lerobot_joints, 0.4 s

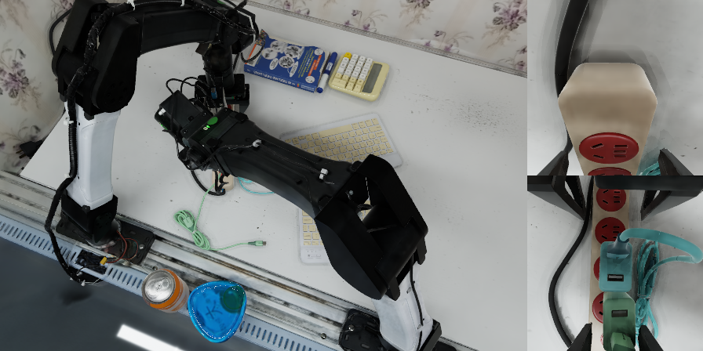R joints 69 122 97 -45 21 41, 231 128 86, 47 18 -86, 40 -92 2, 39. L joints -17 122 93 -68 6 -39, 347 180 35, -16 -7 -99, 39 -92 0, 69. Camera -82 -77 722, 41 15 -90, 35 -94 0
{"right_j1.pos": 68.9, "right_j2.pos": 121.6, "right_j3.pos": 97.2, "right_j4.pos": -45.0, "right_j5.pos": 21.3, "right_j6.pos": 41.2, "right_grip.pos": 43, "left_j1.pos": -16.6, "left_j2.pos": 122.4, "left_j3.pos": 92.7, "left_j4.pos": -68.3, "left_j5.pos": 6.0, "left_j6.pos": -39.5, "left_grip.pos": 77}

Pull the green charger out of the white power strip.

{"right_j1.pos": 67.6, "right_j2.pos": 123.5, "right_j3.pos": 95.3, "right_j4.pos": -40.9, "right_j5.pos": 19.6, "right_j6.pos": 39.2, "right_grip.pos": 38, "left_j1.pos": -16.7, "left_j2.pos": 122.6, "left_j3.pos": 91.3, "left_j4.pos": -67.6, "left_j5.pos": 5.8, "left_j6.pos": -38.6, "left_grip.pos": 78}
